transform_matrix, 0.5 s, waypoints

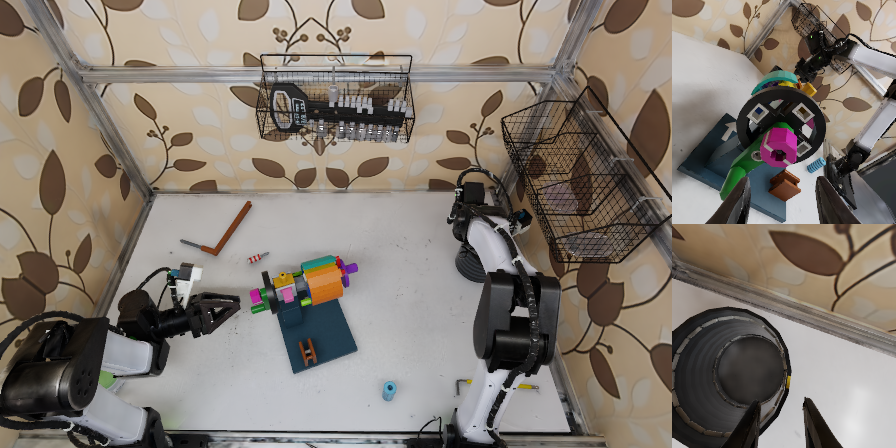R 410 -434 140, 22 -58 -78, -94 -35 0, 30. L 265 165 155, 35 -94 -3, -68 -27 68, 44. Camera -112 -78 901, 63 3 -78, 2 -100 -2
right matrix: 0.280 -0.935 0.218 0.410 -0.732 -0.355 -0.582 -0.434 0.621 0.004 -0.784 0.140; gripper: 0.030
left matrix: 0.647 -0.678 0.350 0.265 0.220 -0.274 -0.936 0.165 0.730 0.682 -0.028 0.155; gripper: 0.044

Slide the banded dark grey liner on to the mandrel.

right matrix: 0.251 -0.948 0.197 0.409 -0.722 -0.319 -0.614 -0.440 0.645 0.012 -0.764 0.141; gripper: 0.029
left matrix: 0.647 -0.677 0.351 0.265 0.220 -0.275 -0.936 0.165 0.730 0.683 -0.029 0.155; gripper: 0.043
